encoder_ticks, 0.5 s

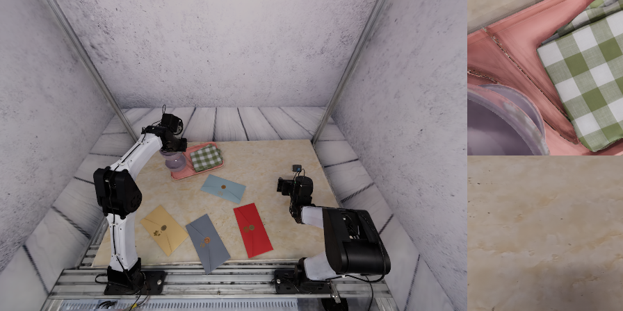R joints -2 89 26 35 2 0, 394 -329 98, 88 -8 -46, -8 -100 2, 88. L joints -11 127 120 -53 -3 -6, 540 210 172, 51 -4 -86, -7 -100 0, 6. Camera -61 -59 802, 66 0 -75, 0 -100 -1
2025,3059,2341,2449,2068,2051,88,1920,3487,3413,1446,2013,1981,6

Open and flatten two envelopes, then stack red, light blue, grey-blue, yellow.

2025,3059,2341,2449,2068,2051,88,1927,3553,3382,1496,2019,1988,0
